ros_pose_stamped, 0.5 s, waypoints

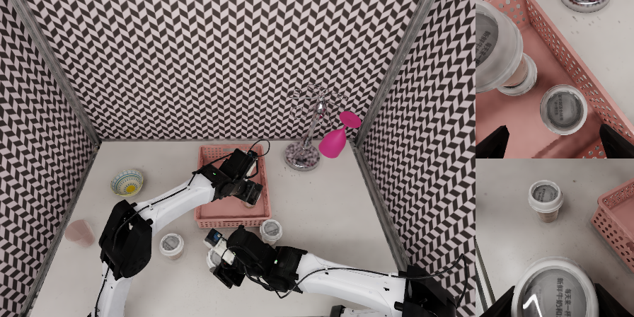R 171 12 128, 34 62 -71, 87 -49 -1, 72. L 413 -60 129, 51 -31 -80, -53 -85 -1, 89. Camera -104 -26 884, 64 -1 -76, -1 -100 1
right_pose: {position: {x: 0.1715, y: 0.0124, z: 0.1284}, orientation: {x: -0.798, y: -0.468, z: -0.326, w: 0.194}}
right_gripper: {position: 0.0720}
left_pose: {position: {x: 0.4128, y: -0.0596, z: 0.1292}, orientation: {x: 0.912, y: -0.262, z: 0.306, w: 0.082}}
left_gripper: {position: 0.0886}

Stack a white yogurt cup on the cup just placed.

right_pose: {position: {x: 0.2345, y: -0.0667, z: 0.1817}, orientation: {x: -0.857, y: -0.360, z: -0.341, w: 0.141}}
right_gripper: {position: 0.0680}
left_pose: {position: {x: 0.3238, y: 0.0697, z: 0.1399}, orientation: {x: 0.928, y: -0.251, z: 0.265, w: 0.070}}
left_gripper: {position: 0.0901}
